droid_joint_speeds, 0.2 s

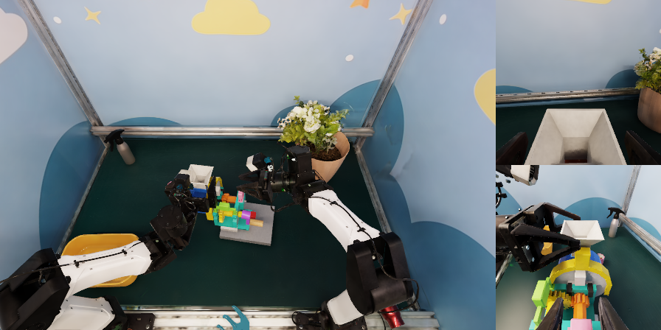R joints 17 88 62 -3 -60 -27, 338 -50 255, 16 96 -25, 99 -16 2, 37. L joints -48 79 36 47 -39 0, 345 83 266, 99 -16 5, -16 -99 3, 94. Camera -117 -63 898, 63 0 -77, 0 -100 0

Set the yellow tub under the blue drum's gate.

[0.00, 0.00, 0.00, 0.00, 0.00, 0.00, 0.62, -0.02, -0.04, 0.03, -0.10, -0.02, -0.01, 0.02]
